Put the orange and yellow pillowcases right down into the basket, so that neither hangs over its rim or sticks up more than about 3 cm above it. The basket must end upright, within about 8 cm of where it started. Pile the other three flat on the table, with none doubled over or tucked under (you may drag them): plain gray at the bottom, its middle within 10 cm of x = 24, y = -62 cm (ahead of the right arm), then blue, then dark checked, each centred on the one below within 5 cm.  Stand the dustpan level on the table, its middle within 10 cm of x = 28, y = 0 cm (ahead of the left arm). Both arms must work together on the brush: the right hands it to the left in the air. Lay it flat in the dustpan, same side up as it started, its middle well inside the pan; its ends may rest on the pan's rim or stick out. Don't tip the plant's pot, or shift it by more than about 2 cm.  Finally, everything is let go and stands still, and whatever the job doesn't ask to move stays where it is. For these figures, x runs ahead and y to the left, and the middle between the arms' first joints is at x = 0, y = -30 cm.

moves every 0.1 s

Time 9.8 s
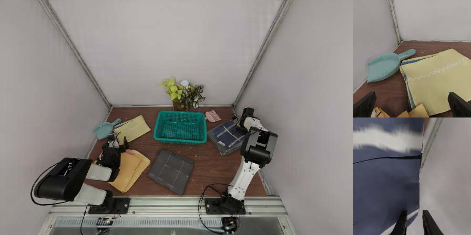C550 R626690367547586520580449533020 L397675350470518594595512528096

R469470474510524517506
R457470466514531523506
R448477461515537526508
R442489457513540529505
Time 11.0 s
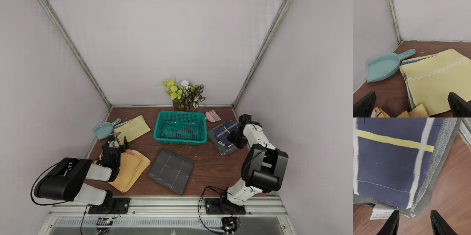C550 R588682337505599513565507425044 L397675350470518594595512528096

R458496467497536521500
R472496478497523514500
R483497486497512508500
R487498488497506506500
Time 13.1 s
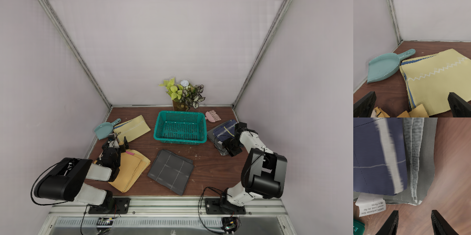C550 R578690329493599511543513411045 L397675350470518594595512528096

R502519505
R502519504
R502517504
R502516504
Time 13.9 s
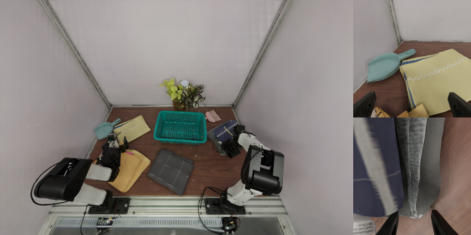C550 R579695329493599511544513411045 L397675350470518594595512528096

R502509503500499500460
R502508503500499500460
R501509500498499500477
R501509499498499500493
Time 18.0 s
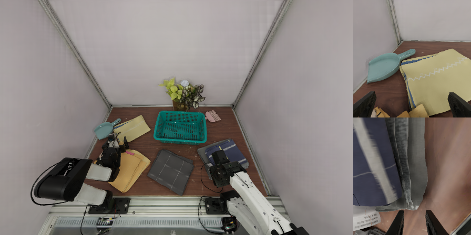C550 R550693290497599512519512403029 L397675350470518594595512528096

R500492502
R500494502
R500493505
R499493506
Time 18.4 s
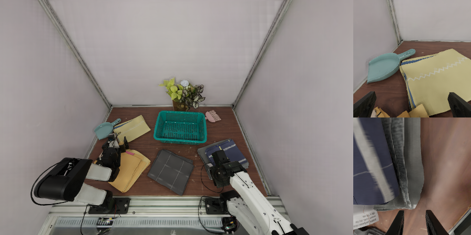C550 R551692289497599510519511402029 L397675350470518594595512528096

R499494506503500500500
R499496505
R500498503
R500499502
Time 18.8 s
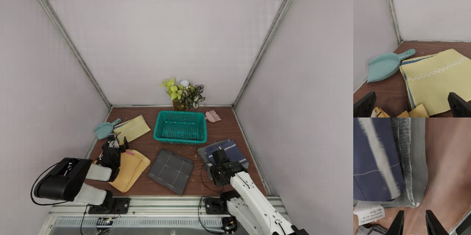C550 R551691291497599512518513402029 L397675350470518594595512528096

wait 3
R499479500
R498458500500499500500
R481455499500488500507
R464467492498477500507
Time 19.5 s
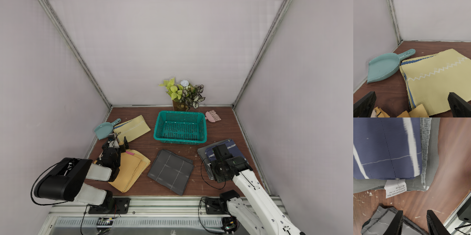C550 R547678294495598518525519405034 L397675350470518594595512528096

R450491484494467498510
R447504486494465497507
R444510491496464498510
R440509497499464500507
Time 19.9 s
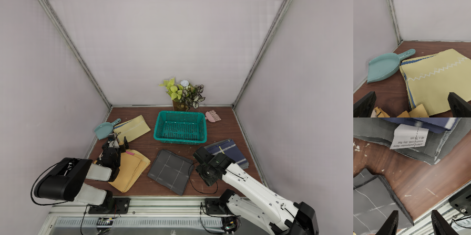C550 R532678289494599509557510419045 L397675350470518594595512528096

R436507501501462502510
R432505502502460504507
R452504502501471504500
R472502501501482504500
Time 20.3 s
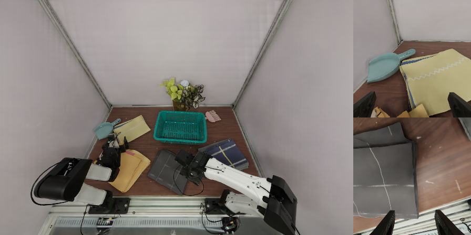C550 R513680290491599507584511447054 L397675350470518594595512528096

R489500500500491504500
R495501498499495502500
R496501498499496502500
R496501497499497502500
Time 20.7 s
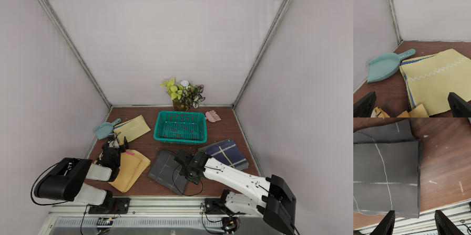C550 R512680290490599506586512450054 L397675350470518594595512528096

R497501498
R498501498
hold
hold
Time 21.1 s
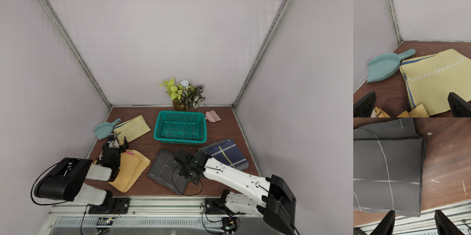C550 R511680290488599506586513451054 L397675350470518594595512528096

hold
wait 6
R501515500
R500525501
R499531502
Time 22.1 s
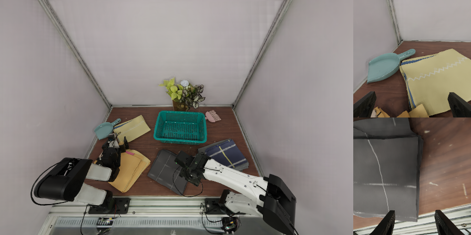C550 R513685289490599505587511451054 L397675350470518594595512528096

R496528505
R493518506
R493514506
R495513505
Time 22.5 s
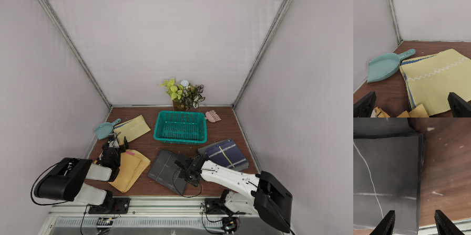C550 R512691289489599505587512451054 L397675350470518594595512528096

R497515504
R499514503
R498512503
R498511503
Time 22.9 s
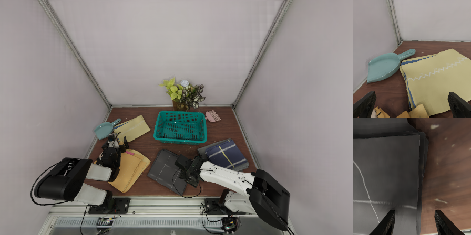C550 R512695289488599506586513451054 L397675350470518594595512528096

R499511502
R499511502
R499509502
R500507502
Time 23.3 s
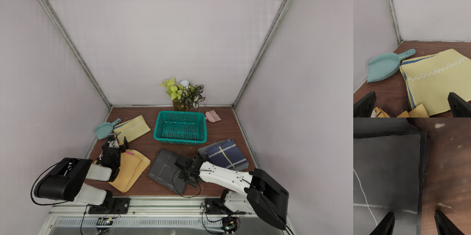C550 R511696290487599506586514452054 L397675350470518594595512528096

R501507501499500499460
R502507500499500498460
R506507497498500497464
R509508496497500495484
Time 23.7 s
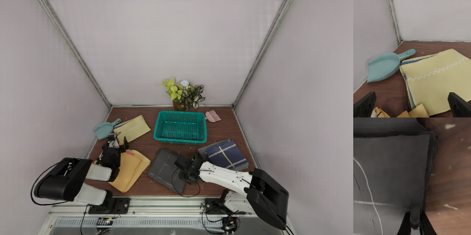C550 R509696291485599508586517452009 L397675350470518594595512528096

R508508497497500496492
R507507497498500496492
R506506497498500497492
R506505497498500497492
R506505497498500497492
R506505497498500497492
R506505497498500497492
R506505497498500497492
R506505497498500497492
R506505497498500497492
R506505497498500497492
R517486502498493495492
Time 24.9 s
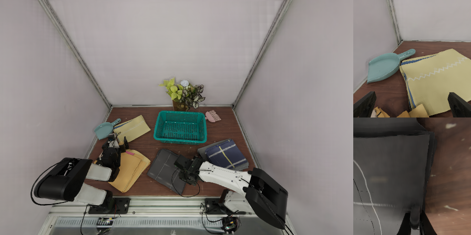C550 R510696291486599507587516453009 L397675350470518594595512528096

R528466508498485493492
R537448512497479491492
R537435514498474493492
R536432512498471493492
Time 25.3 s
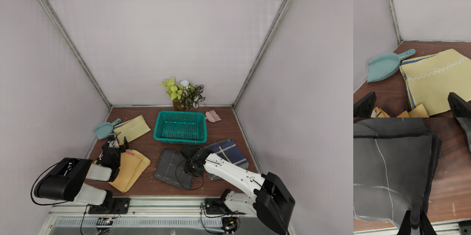C550 R519682297491600504594510466009 L397675350470518594595512528096

R539434507497470492492
R544438505496468491492
R547440507497467491492
R555455512498466493492
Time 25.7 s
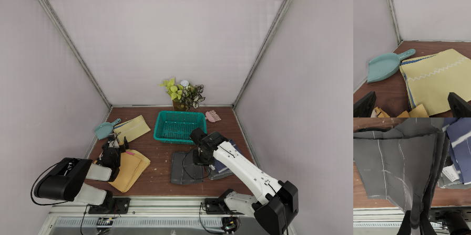C550 R530664303495600502599505491009 L397675350470518594595512528096

R562470516498465494492
R567485518497469495492
R566490519498473497492
R564492520500478498492
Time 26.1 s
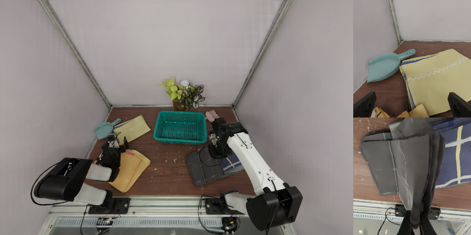C550 R552660308499600497599501510009 L397675350470518594595512528096

R564493521502483499492
R563497523503487499492
R562502526504489500492
R559511530505490500492
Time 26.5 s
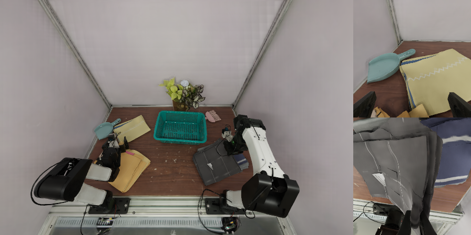C550 R571662312498600494599503515009 L397675350470518594595512528096

R556517532505491499492
R550523532506492498492
R545526531507493498492
R541529529508495497492
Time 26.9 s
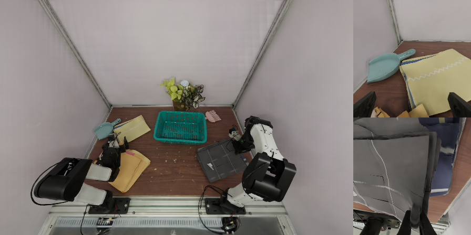C550 R588672319497600494598504520009 L397675350470518594595512528096

R538532526507496497492
R536536523506497498492
R536537522505498498492
R527524518505498498514
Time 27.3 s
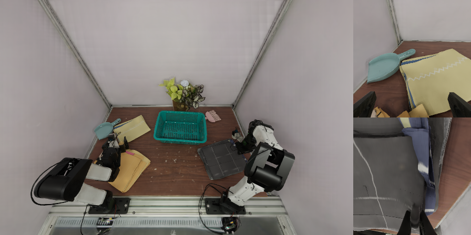C550 R598685324497600495597504522010 L397675350470518594595512528096

R517510514505499498512
R508499511505499498509
R505497507504499498500
R503497505
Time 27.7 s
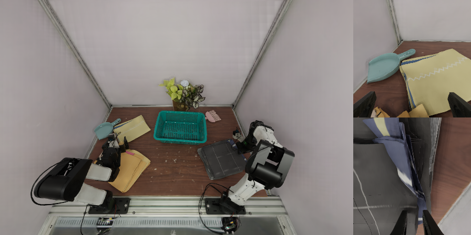C550 R601687326499600498597502523021 L397675350470518594595512528096

R503497504
R502496503
R501497502
R501497502
R501497502
R501497501
R501497501
R501497501
R501497501
R501497501
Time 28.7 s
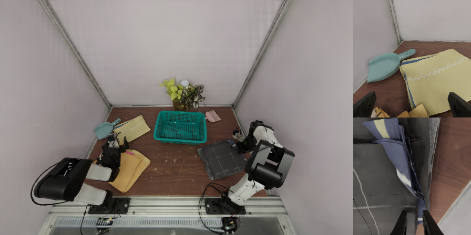C550 R601687326499600498597501524021 L397675350470518594595512528096

R501497501
hold
hold
hold
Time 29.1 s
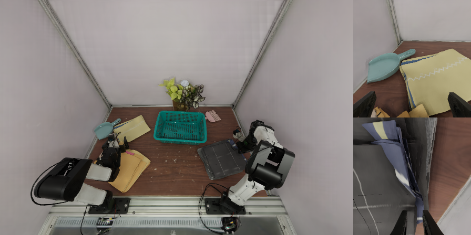C550 R601686326500600499597500523021 L397675350470518594595512528096

hold
R498479501501501500500 L503501497490505508500
R497459500501502500500 L506503494481510516500
R484447496507510501508 L509502493473515523493
R470446489512518502508 L510509492467517527493
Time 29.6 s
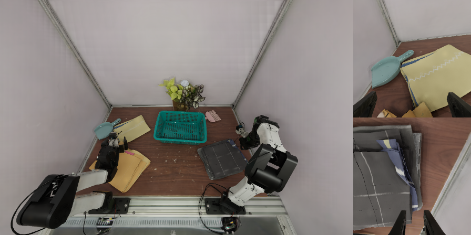C550 R602674328503600507598495519026 L399670349475524594595527518092

R454456481516527504513 L511523489460519528492
R446466480518531506509 L511531484456521529495
R444474483519534507514 L511531482456523528493
R449475487521537507510 L510526480458525527500
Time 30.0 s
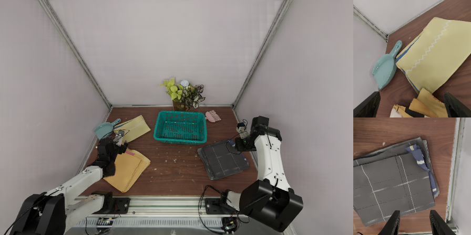C550 R588660322506597525600494497041 L402673348481546587586551491084

R468486496514529506505 L510522479460527525494
R487497501507521505500 L510519478462529524500
R501508505501514504500 L510518478463530522494
R504512506498509502500 L510518477463531520495
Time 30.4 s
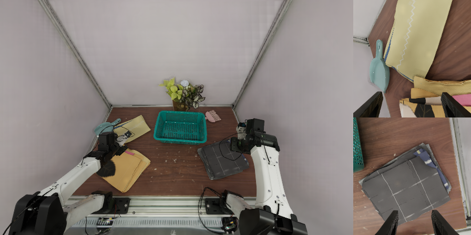C550 R578654319508593537597501476045 L405676345488571569561560448077

R503511505498506501500 L510517476463532519493
R503510505498504500500 L510513475463533517500
R503509504 L511512475464534515494
R502505502 L512511473464535513500
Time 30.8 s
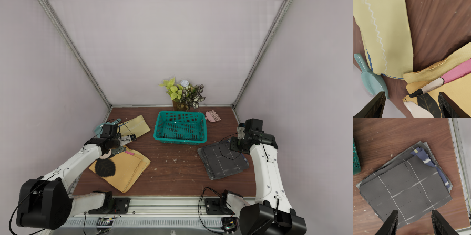C550 R579656320509593535596501471045 L407678342491588546530547417069

R500501502 L512510472464537510493
L513509471464538508495
L513508470464538505493
L514507469463538503495
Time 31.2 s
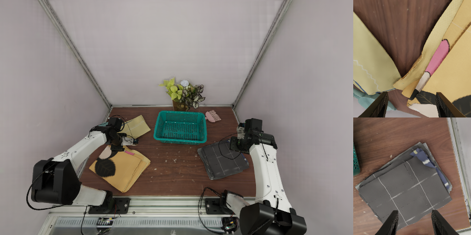C550 R579656321510593535596501471045 L410680339493597523500523403062

L513505468463538501494
L512503467463538500500
L509502469471528499500
L506500471479517498500
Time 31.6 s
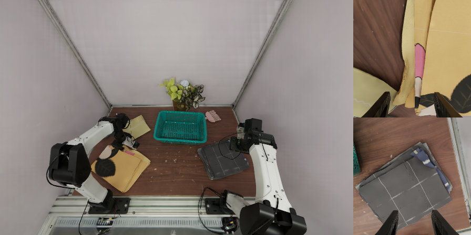C550 R579656321510593535596501471045 L413682336493600496464494407057

L503498475486509498500
L502496480490505498500
L502496485492503498500
L503497486493502498500
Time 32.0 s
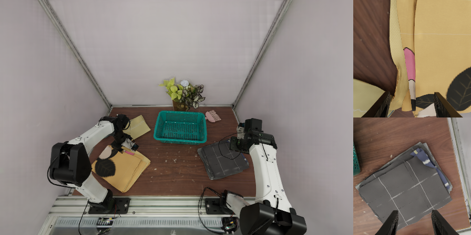C550 R579656321510593535596501471045 L413682333494599491459489409057

L502497488494501499500
L501499490495500500500
L501499494497500500500
L501500497
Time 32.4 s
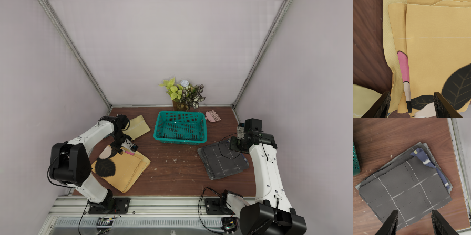C550 R579656321510593535596501471045 L413681330494599487459486410057

hold
hold
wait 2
L495515503500498500500
L492526504
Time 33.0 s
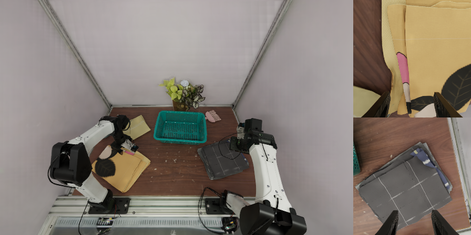C550 R579656321510593535596501471045 L413682330494599486458485410057

L490533504
L489532504501498500500
L492521507503498500500
L495518507503499500500
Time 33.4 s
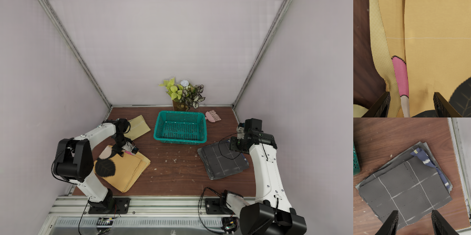C550 R579657321509593535596501471045 L411690330495599484460483410057

L497517505
L496518502
L496516501
L496514502
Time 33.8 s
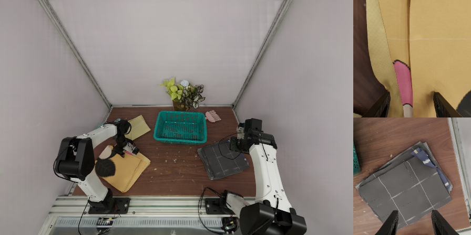C550 R579657321509593535596501471045 L411694331495599485460484410057

L496513502
L496514500
L496514500
L496511500
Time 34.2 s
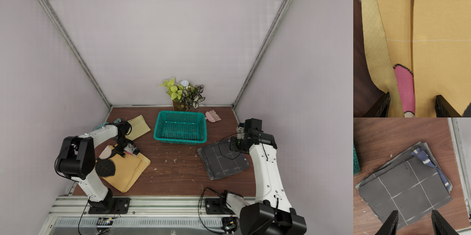C550 R579657321509593535596501471045 L411697331495599485460484410057

L496508500
L496507500501499500460
L496506500501499500460
L497507501502500500462
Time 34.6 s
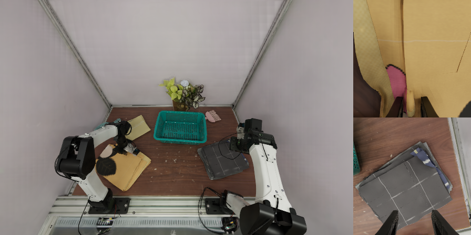C550 R579657321509593535596501471045 L411697332495599486460485409014

L496507500501500501481
L495507497500500501492
L495507496500500501492
L496506496499500501492
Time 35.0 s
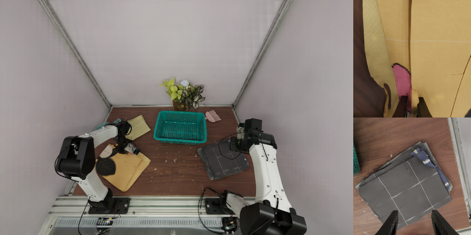C550 R579657321509593535596501471045 L412697332496599487460486409009

L496505496
L496505496
L496505496
L496505496
L496505496
L496505496
L496505496
L496505496
L519499496501498501492
L542493496502497500492
L562487496504495499492
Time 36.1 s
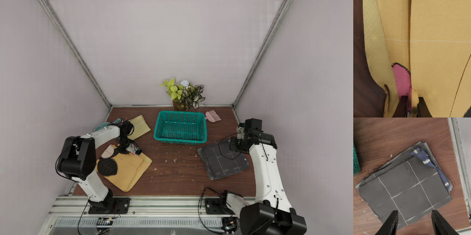C550 R579657321509593535596501471045 L417697331494599487459486410009

L573483497505494498492
L573478501507490496492
L571474504507488496492
L571473503507487496493
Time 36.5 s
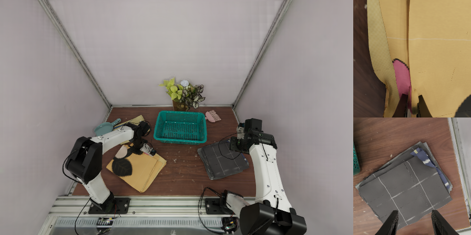C550 R579657321509593535596501471045 L441692330496600494460493409009

L571475501505488496492
L569476499503487497492
L568476498502487498492
L567473498502486498492
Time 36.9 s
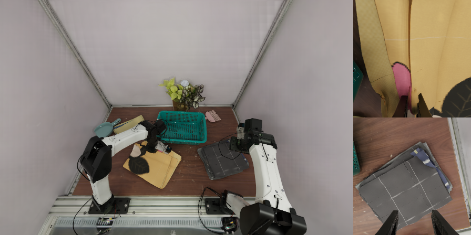C550 R579656321509593535596501471045 L462687331498600498464498407009

L566471496501487499493
L563468495501486499492
L561467495502486500492
L556462493509484499492
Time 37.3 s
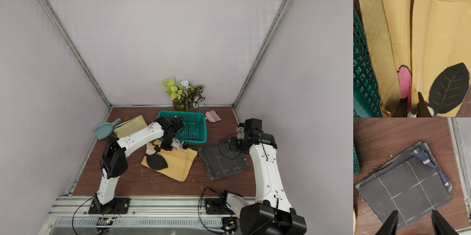C550 R579656321509593535596501471045 L488677331502600503473503404009

L551457493515483499492
L537447504525484496492
L527440520533485493492
L512438539536489491492
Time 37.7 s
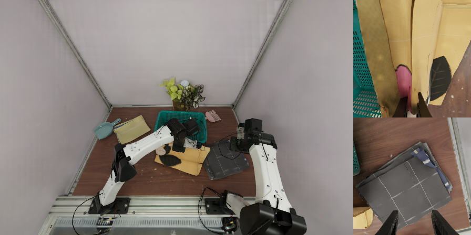C550 R579656321509593535596501471045 L503666328504598521481522404009

L505430556539492488492
L504418565542496485492
L506407568545498484492
L506418572544499486492
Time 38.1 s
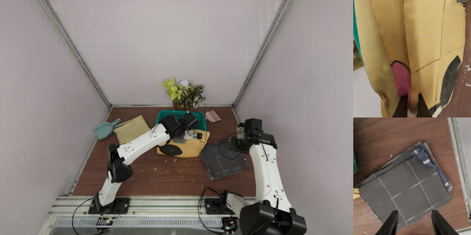C550 R579656321509593535596501471045 L504654343511586549486551415009

L507432576543499488492
L507464576533499491492
L509485575525498491492
L511499572519498491492
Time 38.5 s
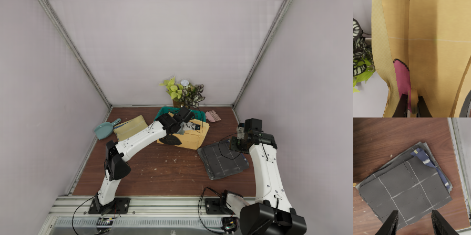C550 R579656321509593535596501471045 L505651359515575565485567427009

L513517570515497492492
L513531563511498493492
L514534554509499493492
L516532549508500491492
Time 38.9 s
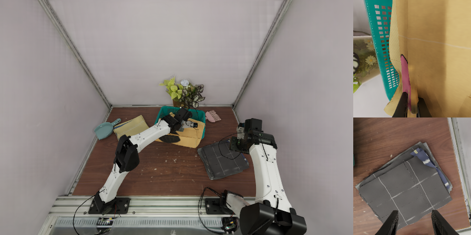C550 R579656321509593535596501471045 L505671377512573567486568428009

L516531548508500491493
L516533550507500490492
L515535550507500491492
L512524536506500493518
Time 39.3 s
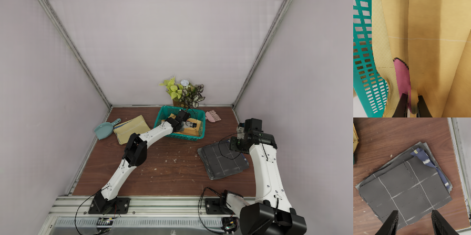C550 R579656321509593535596501471045 L506689390513573567488569428010

L511503522506500494518
L512482512507500493514
L512475510507500493500
L510479509506500494500
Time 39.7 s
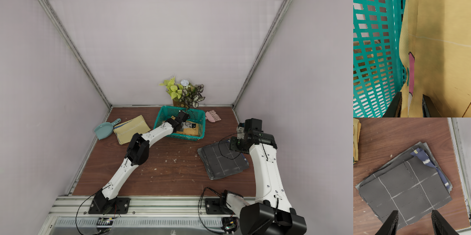C550 R579656321509593535596501471045 L506692392513573567488569428025

L510479509506500494500
L509481508506500494500
L506487506504500496500
L503493503502500498500
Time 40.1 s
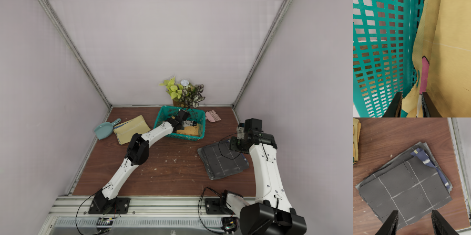C550 R579656321509593535596501471045 L508688394516569570491572431025

L501495501
L501496500
L500498500
L500498499
L500498499
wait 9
L497477496502499499500
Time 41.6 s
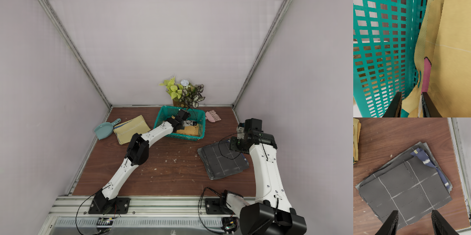C550 R579656321509593535596501471045 L509688394517569571492573432025

L493456492503499498500
L485438489503495494500
L479425490504492490500
L466434495501481484505
